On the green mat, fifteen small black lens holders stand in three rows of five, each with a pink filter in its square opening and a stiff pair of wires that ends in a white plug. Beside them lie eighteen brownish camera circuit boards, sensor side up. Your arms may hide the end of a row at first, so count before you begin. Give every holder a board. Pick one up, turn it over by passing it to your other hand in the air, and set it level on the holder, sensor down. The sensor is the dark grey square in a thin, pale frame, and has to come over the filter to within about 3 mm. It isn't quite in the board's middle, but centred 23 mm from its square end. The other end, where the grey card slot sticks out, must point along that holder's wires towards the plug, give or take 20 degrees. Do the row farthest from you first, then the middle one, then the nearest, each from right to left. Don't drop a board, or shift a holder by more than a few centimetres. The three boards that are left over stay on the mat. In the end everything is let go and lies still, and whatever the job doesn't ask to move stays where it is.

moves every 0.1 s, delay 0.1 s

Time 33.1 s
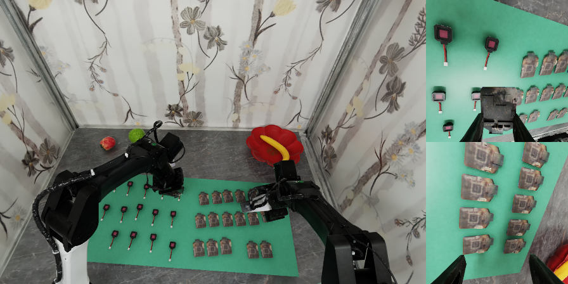C548 R548698357481593530476466591069 L471696366525597503596475511033

R515528491481505491500 L494531513511510514490
R512524487483504493500 L494528510508508512490
R510522484483505493500 L493526509508507512490
R508520483483505494500 L493524509508507512490
R506520484483505494500 L493524508507508512490
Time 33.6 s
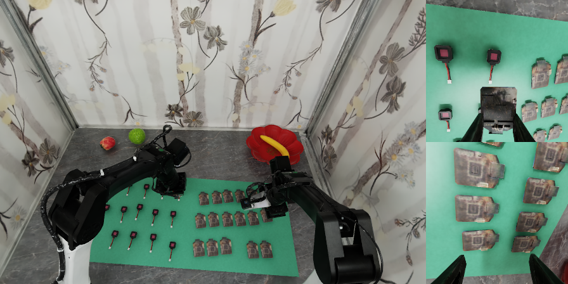C548 R552704361491597520480478595069 L471701369516598510599484499033

R506520481482504494500 L494523507507507512490
R505518480483504495500 L493522507506506511490
R503518479483503495500 L493522505506506511490
R501518478482503494500 L493522505506506511490
R501517477483502495500 L493521505505506511490
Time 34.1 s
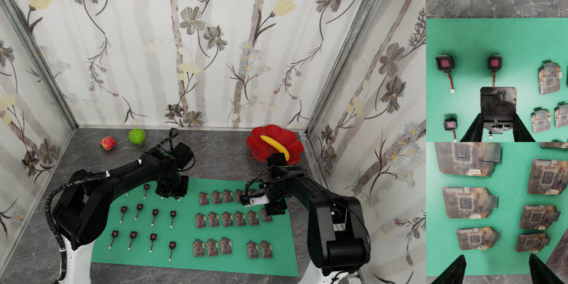C548 R554707362498599513485487598069 L471704370509598515599493490033

R500515476485501496500 L493519504504504509490
R501512475487501498500 L493516505503502507490
R501510476488500499500 L493514504503501506490
R500510477488499499500 L494514504502500505490
R500510477488499499500 L494514503502500505490
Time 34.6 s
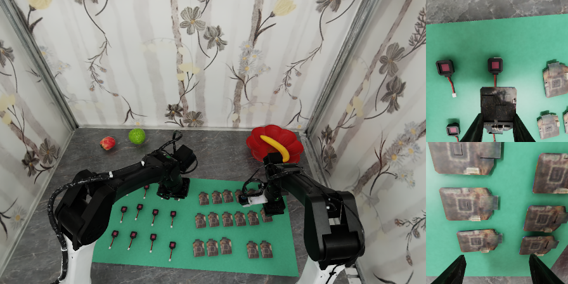C548 R555708362501600510487491599069 L471705370506598518599497486033

R499510478488499499500 L495512502501500505490
R499509480490499500500 L496508501501500503490
R499505485492499500500 L499503501
R500502490495499500500
R499502494497499501500
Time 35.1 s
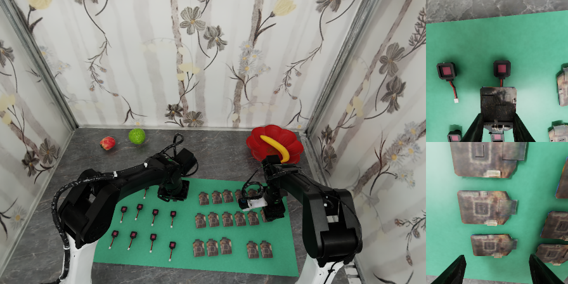C548 R555710357502600500487500599069 L469709371502598519599501486033

R499501497
hold
hold
hold
hold
